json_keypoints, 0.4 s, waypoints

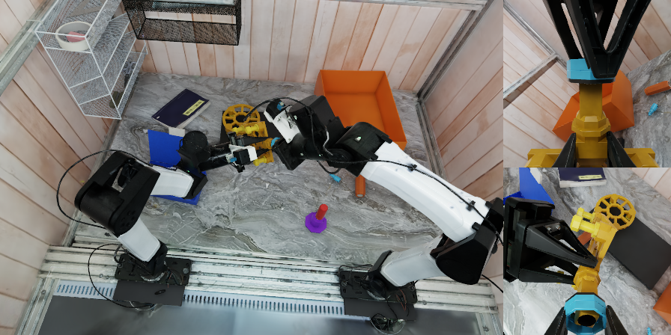R 263 -12 273, 51 47 -72, 73 -68 7, 31. L 296 25 225, 33 -94 8, -68 -29 -67, 22. Camera -186 33 894, 52 3 -85, 7 -100 1
{"right": {"points": [201.7, -68.9, 359.1, 243.9, 5.4, 271.0, 281.5, -29.5, 274.7]}, "left": {"points": [256.2, 138.0, 215.2, 281.4, 18.9, 210.6, 309.9, 31.2, 238.8]}}

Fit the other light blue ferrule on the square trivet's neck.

{"right": {"points": [211.8, -60.8, 345.1, 259.9, 15.7, 262.9, 285.5, -22.1, 255.6]}, "left": {"points": [256.2, 137.9, 215.0, 288.8, 22.1, 217.9, 302.4, 28.0, 231.3]}}
